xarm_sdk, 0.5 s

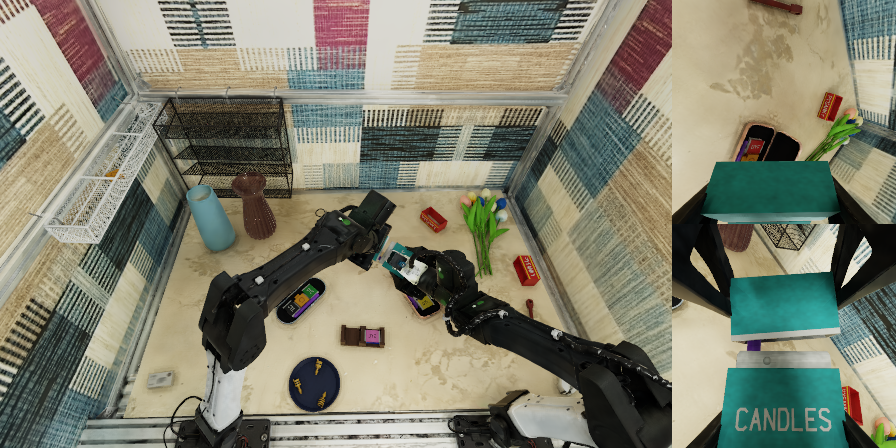R 349 -112 160, 78 46 -42, 62 -55 56, 70. L 386 -40 189, 50 -29 -81, 66 -48 58, 69. Camera -108 54 875, 63 0 -77, -1 -100 -1
right.set_servo_cartesian([349.2, -111.6, 160.4, 127.1, -45.9, 92.1])
right.set_gripper_position(641)
left.set_servo_cartesian([385.8, -39.9, 188.6, 144.6, -2.8, 56.2])
left.set_gripper_position(638)

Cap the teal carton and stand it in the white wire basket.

right.set_servo_cartesian([349.7, -111.3, 161.8, 126.8, -45.8, 92.1])
right.set_gripper_position(585)
left.set_servo_cartesian([381.7, -43.1, 183.0, 145.2, -2.9, 56.1])
left.set_gripper_position(579)
